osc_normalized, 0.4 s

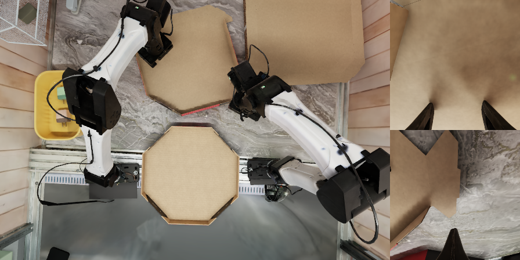R 224 -178 52, -1 -1 -100, -50 -86 2, 0. L 431 116 15, 1 1 -100, 71 -71 0, 59. Camera 139 -13 739, 2 0 -100, -3 -100 0

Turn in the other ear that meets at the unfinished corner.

[0.097, 0.190, -0.094, -0.011, 0.000, 0.006, 1.00, 0.000, 0.000, 0.000, 0.000, 0.000, 0.000, -0.29]
